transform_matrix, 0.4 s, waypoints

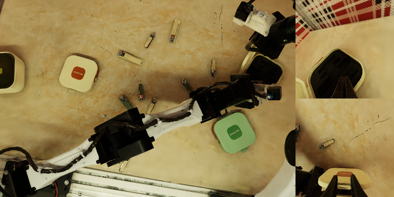R 462 -243 135, 11 28 -95, 92 -40 -1, 21. L 384 -317 33, 49 -78 -38, -85 -35 -40, 0. Camera 150 0 767, 18 3 -98, 16 -99 0
right matrix: 0.384 0.917 0.107 0.462 0.874 -0.398 0.279 -0.243 0.299 -0.014 -0.954 0.135; gripper: 0.021
left matrix: -0.179 -0.851 0.494 0.384 -0.519 -0.345 -0.782 -0.317 0.836 -0.396 -0.380 0.033; gripper: 0.000

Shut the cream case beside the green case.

right matrix: 0.374 0.922 0.103 0.450 0.889 -0.388 0.245 -0.269 0.266 0.000 -0.964 0.145; gripper: 0.018
left matrix: -0.164 -0.858 0.487 0.382 -0.540 -0.335 -0.772 -0.313 0.825 -0.390 -0.408 0.016
